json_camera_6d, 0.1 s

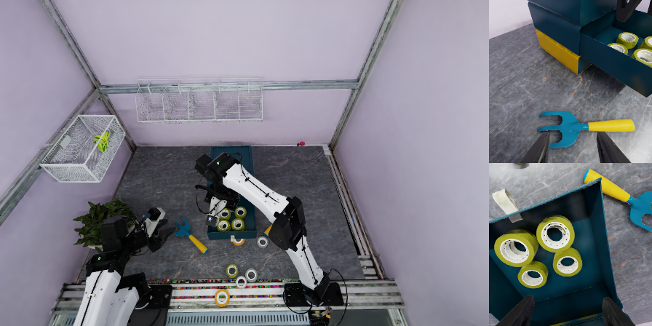R -81 164 798, -7 64 77, -95 -27 14, 67. L -282 234 787, 58 -18 79, 75 51 -43, 45. Camera 899, -1 -64 -77
{"right": {"position": [-0.081, 0.164, 0.798], "rotation": [-0.295, 0.722, -0.626, -0.953, -0.267, 0.141], "gripper": 0.067}, "left": {"position": [-0.282, 0.234, 0.787], "rotation": [0.328, -0.841, -0.431, 0.745, 0.510, -0.429], "gripper": 0.045}}

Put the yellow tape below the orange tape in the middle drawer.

{"right": {"position": [-0.075, 0.196, 0.765], "rotation": [-0.247, 0.750, -0.613, -0.968, -0.226, 0.113], "gripper": 0.068}, "left": {"position": [-0.282, 0.234, 0.786], "rotation": [0.328, -0.841, -0.431, 0.745, 0.511, -0.429], "gripper": 0.046}}
